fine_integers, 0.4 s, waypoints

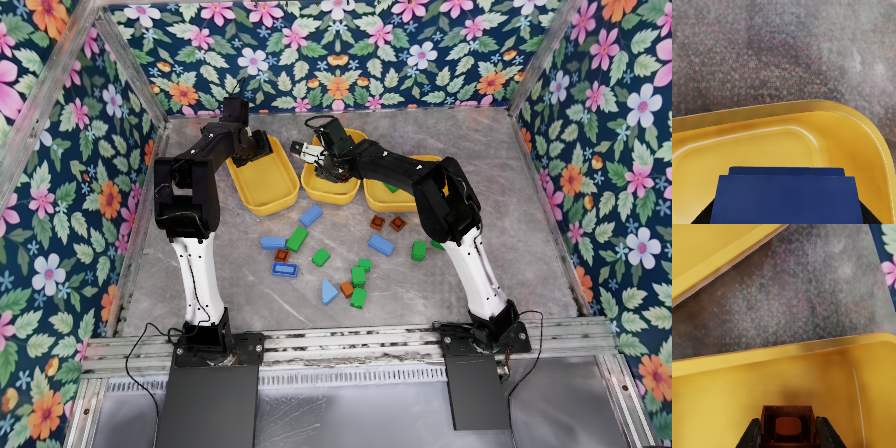R 491 56 70, 57 33 -75, 81 -36 46, 30. L 539 244 66, 50 -13 -86, 23 -94 27, 63. Camera -156 36 896, 48 -1 -88, -4 -100 -1
49117,5583,6974,22841,17208,10646,3021,53941,24410,6562,28108,4285,7246,6290

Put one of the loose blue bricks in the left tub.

49549,6366,5574,22239,17739,11270,0,54349,24594,4762,28173,5152,7489,2216
